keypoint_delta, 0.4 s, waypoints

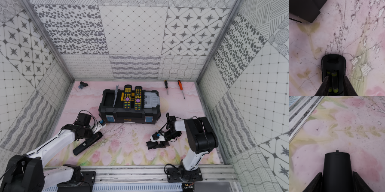R 82 881 273, -77 60 -23, -29 0 96, 49. L -297 846 311, 16 95 25, 68 8 -73, 20. Camera 896, 2 80 60, 100 -2 0

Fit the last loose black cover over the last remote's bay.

R500500501495501518505501481 L501495502500500498493499504
